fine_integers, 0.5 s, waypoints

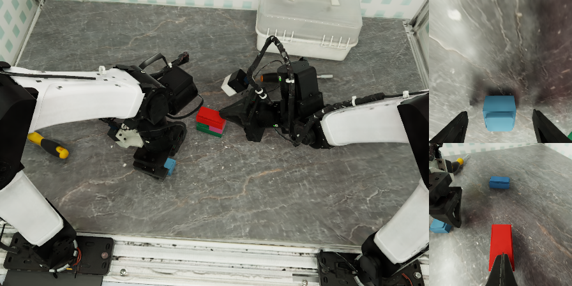R 303 -4 80, 26 84 -47, 96 -30 0, 0. L 203 120 25, -3 -10 -99, 95 -30 0, 73. Camera -130 15 700, 50 0 -87, 6 -100 3
30307,-382,8016,-18253,-13458,-10995,0,20344,11962,2508,24812,18219,-1257,7270

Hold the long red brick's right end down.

30125,-502,6010,-18650,-13309,-10368,0,20131,12093,1889,24781,18246,-1176,7348
